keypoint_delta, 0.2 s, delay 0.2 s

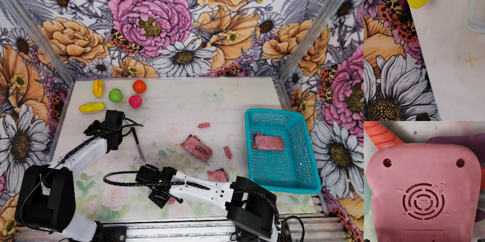R -57 822 126, -8 100 5, 60 1 80, 85. L -374 733 349, -77 50 40, 43 86 -26, 0. Camera 843, 1 88 48, 100 -1 0

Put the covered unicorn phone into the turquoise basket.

R497499500495500502500498509 L500500500500500500500500500
